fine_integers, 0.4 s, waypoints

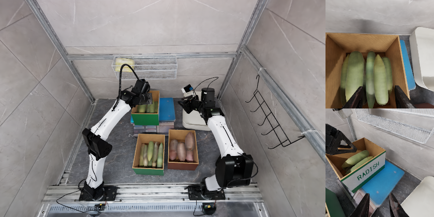R 428 -179 320, 66 64 -39, 69 -72 0, 30. L 488 30 279, 67 -19 -72, -9 -98 18, 48. Camera -109 -72 913, 63 1 -78, -1 -100 -2
42785,-17881,32003,-21562,-8680,-14207,3045,48825,3040,27868,27433,-363,10645,4752

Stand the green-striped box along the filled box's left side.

45856,-12489,29912,-24893,-5094,-13854,3022,48999,8261,30534,27606,-628,12470,3526
